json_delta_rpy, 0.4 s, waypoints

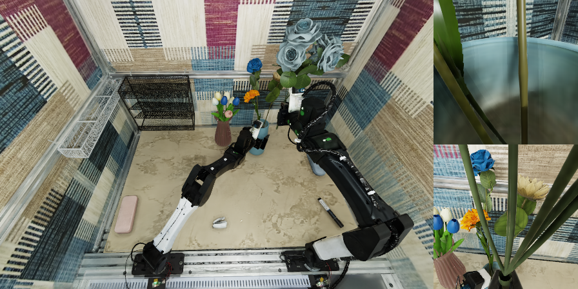R 463 -200 412, 98 8 -20, 9 -100 2, 8. L 571 -171 139, 76 -64 -14, -65 -76 0, 90. Camera -85 59 870, 62 0 -78, -2 -100 -2

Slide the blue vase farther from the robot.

{"right": {"position": {"x": 0.3, "y": 0.5, "z": 0.2}, "rotation": {"roll": 0.1, "pitch": 0.2, "yaw": 0.1}, "grip": 0.00}, "left": {"position": {"x": -62.4, "y": 53.7, "z": 36.4}, "rotation": {"roll": -1.6, "pitch": -1.9, "yaw": 0.3}, "grip": 1.00}}
